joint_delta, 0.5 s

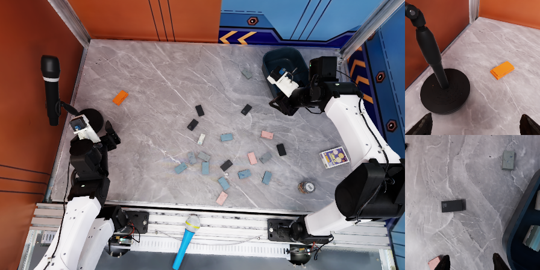R joints 3 106 85 -46 -23 -43, 431 -219 135, 35 41 -84, 77 -64 1, 44. L joints 9 51 15 12 -15 -6, 294 389 132, 84 38 -39, 41 -91 0, 85. Camera 67 18 818, 31 2 -95, 5 -100 0

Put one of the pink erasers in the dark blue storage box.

R610420399330449125501
